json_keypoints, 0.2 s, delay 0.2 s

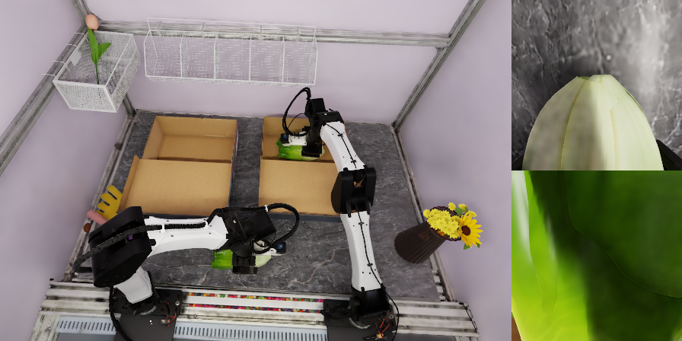R 567 -175 47, 30 8 -95, 95 0 30, 64. L 149 16 40, 10 -19 -98, -100 -1 -10, 91. Camera -118 4 908, 55 1 -83, 5 -100 2
{"right": {"points": [531.2, -185.0, 161.1, 526.8, -175.0, 34.3, 607.4, -175.2, 59.7]}, "left": {"points": [136.8, 39.3, 157.2, 93.1, 15.6, 34.6, 204.0, 16.7, 45.5]}}

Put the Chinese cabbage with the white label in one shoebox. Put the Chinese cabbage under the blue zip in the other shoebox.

{"right": {"points": [531.0, -184.9, 166.6, 515.5, -174.9, 35.6, 621.5, -175.2, 70.5]}, "left": {"points": [136.9, 48.7, 157.1, 100.7, 24.4, 35.4, 196.5, 26.0, 44.7]}}
